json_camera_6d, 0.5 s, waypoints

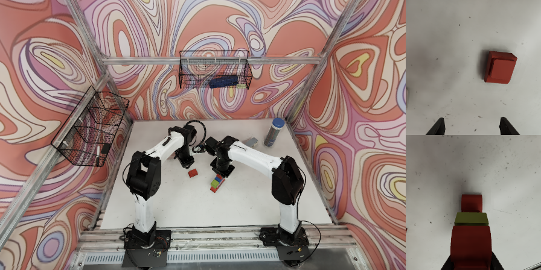R 91 200 843, 0 64 77, 78 48 -40, 31. L -96 154 901, -1 64 76, 51 66 -55, 53. Camera 876, 0 -64 -77
{"right": {"position": [0.091, 0.200, 0.843], "rotation": [0.630, -0.595, 0.498, 0.776, 0.484, -0.403], "gripper": 0.031}, "left": {"position": [-0.096, 0.154, 0.901], "rotation": [0.859, -0.384, 0.339, 0.513, 0.661, -0.548], "gripper": 0.053}}

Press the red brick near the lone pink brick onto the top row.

{"right": {"position": [0.092, 0.205, 0.848], "rotation": [0.631, -0.594, 0.500, 0.776, 0.470, -0.420], "gripper": 0.000}, "left": {"position": [-0.096, 0.154, 0.901], "rotation": [0.859, -0.384, 0.339, 0.513, 0.661, -0.548], "gripper": 0.052}}
